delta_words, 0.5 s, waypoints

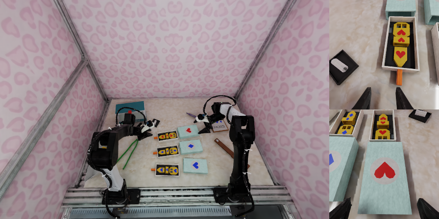R 232 834 524, -77 62 -15, -19 1 98, 89. L -104 835 480, 72 64 27, 30 7 -95, 34. Camera 893, 0 77 64, 100 0 0

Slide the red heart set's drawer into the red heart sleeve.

R right 0 tipaway 0 open 1 L right 16 down 8 near 22 tipnear 4 cw 7 tipright 3 close 1
